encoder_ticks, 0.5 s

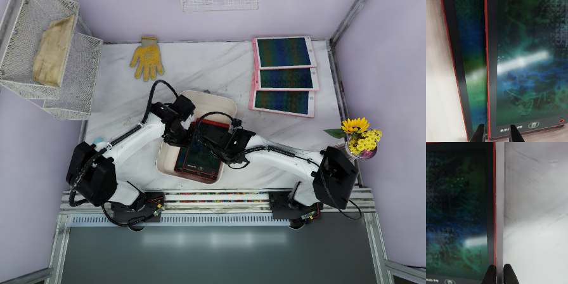R joints 61 92 64 -52 10 75, 176 -39 82, 22 7 -97, -24 -96 -13, 5. L joints -36 91 63 -59 11 -22, 209 114 80, -8 -19 -98, -24 -95 20, 20. Camera -45 4 911, 30 1 -95, -1 -100 -1
2737,3094,2778,1461,2156,2898,5,1644,3084,2763,1372,2170,1799,20

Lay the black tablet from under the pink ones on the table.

2736,3134,2750,1507,2155,2903,1,1643,3091,2728,1404,2151,1793,20
